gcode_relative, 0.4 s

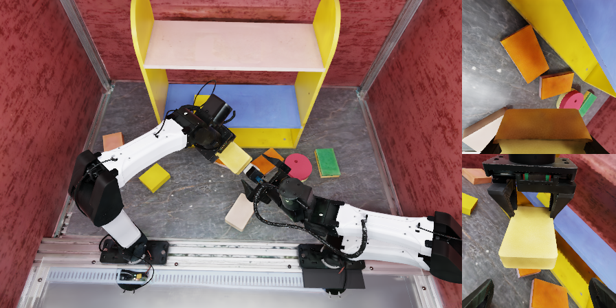R 201 -57 203, 79 56 -27, 61 -61 51, 90. L 288 39 185, 32 -33 -89, 61 -65 46, 58. Camera -191 22 923, 53 -1 -85, 2 -100 2

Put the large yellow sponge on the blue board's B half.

T1 G91 G1 X-0.2 Y0.3 Z-0.2 A0.0 B0.0 C0.0 S91.1
T2 G91 G1 X0.8 Y-0.9 Z1.1 A0.0 B-0.1 C-0.1 S46.8
